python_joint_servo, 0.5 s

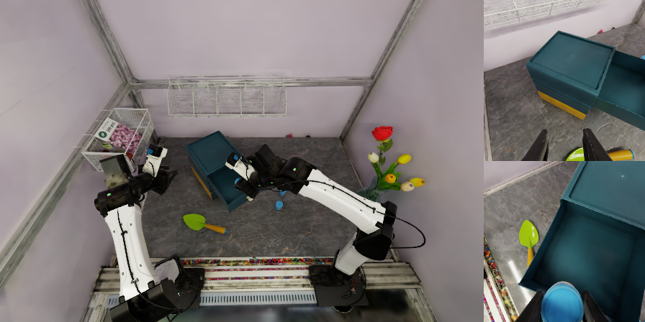R joints 56 96 102 -55 0 -4, 253 64 292, 36 56 -75, 85 -53 1, 32. L joints 26 59 73 -57 45 34, 281 306 331, 75 -42 -51, -48 -88 1, 34. Camera -126 70 891, 62 -2 -78, -2 -100 1
right.servo_j([0.978, 1.675, 1.781, -0.955, -0.002, -0.067])
right.gripper.move(0.032)
left.servo_j([0.454, 1.036, 1.269, -1.000, 0.782, 0.599])
left.gripper.move(0.034)

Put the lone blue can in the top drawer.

right.servo_j([0.910, 2.116, 2.176, -0.941, -0.123, -0.194])
right.gripper.move(0.026)
